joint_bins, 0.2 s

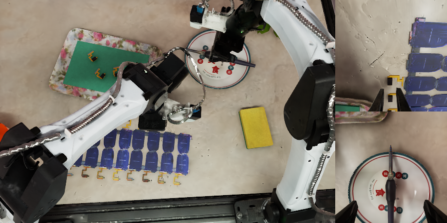R joints 5 126 109 -65 -18 -63, 452 -212 95, 10 32 -94, 93 -36 -2, 92. L joints -48 127 99 -60 6 51, 272 -32 38, -4 -10 -99, -98 18 2, 21. Camera 92 -29 750, 27 -4 -96, -11 -99 2

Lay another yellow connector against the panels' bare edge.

128 128 128 128 128 128 254 137 135 143 121 128 127 70
